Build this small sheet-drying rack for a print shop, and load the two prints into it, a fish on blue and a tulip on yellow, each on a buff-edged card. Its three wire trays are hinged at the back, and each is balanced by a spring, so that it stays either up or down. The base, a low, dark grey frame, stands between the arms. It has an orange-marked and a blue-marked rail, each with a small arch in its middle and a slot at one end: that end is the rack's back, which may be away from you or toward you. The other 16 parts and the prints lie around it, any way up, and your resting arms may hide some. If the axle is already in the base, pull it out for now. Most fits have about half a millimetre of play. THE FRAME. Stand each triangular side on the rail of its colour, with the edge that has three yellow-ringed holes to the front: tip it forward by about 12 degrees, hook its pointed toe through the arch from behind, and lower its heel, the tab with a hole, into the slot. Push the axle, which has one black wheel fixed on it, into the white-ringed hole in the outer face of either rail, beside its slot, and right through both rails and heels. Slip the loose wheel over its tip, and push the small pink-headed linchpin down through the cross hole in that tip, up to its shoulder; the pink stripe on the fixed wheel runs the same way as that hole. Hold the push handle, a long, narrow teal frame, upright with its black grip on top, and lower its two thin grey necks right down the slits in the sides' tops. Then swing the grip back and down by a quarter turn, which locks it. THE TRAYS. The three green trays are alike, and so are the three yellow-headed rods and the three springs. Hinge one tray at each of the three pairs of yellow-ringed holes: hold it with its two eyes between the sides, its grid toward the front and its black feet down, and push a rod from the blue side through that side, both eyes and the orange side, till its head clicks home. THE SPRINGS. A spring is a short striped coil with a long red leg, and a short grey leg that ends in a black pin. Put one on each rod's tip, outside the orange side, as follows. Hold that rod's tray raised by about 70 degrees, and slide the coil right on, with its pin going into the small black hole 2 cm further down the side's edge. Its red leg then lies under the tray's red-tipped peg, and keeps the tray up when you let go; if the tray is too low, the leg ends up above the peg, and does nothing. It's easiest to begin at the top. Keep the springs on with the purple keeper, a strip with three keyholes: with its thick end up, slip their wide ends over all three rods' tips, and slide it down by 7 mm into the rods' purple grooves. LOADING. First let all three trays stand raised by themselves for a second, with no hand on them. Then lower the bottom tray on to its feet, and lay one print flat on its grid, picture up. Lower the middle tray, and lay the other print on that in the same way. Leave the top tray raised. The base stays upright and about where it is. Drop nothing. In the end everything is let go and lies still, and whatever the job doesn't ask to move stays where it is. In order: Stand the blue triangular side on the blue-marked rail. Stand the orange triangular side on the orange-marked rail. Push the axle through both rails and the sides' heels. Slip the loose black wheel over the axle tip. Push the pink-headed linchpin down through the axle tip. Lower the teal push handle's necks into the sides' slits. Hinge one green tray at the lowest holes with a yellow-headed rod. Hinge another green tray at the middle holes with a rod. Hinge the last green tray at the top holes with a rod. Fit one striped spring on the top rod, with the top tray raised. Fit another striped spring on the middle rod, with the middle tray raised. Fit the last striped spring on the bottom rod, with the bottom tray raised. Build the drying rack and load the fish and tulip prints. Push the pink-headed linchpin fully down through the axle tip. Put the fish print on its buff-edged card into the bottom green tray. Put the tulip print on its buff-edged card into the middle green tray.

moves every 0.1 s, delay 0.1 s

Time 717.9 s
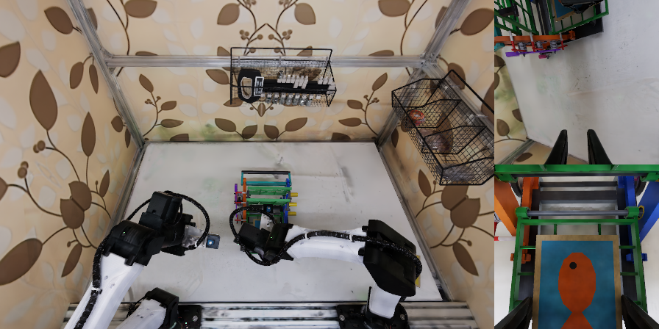C551 R515709342499583556600502499083 L463672330526586544483549415018

R500500500499500500514
R501500500500500500511
R501499500500500500507
hold
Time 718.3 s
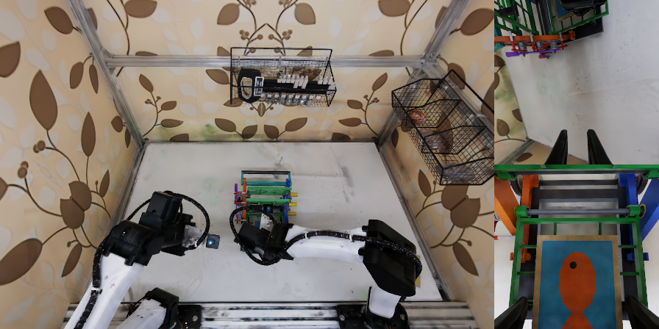C551 R515709342499583555600502499093 L463672330526586544483549415018

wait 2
R507493492500502497500
R513487483499504495500
R516477467496503493500
R516466456495502493500
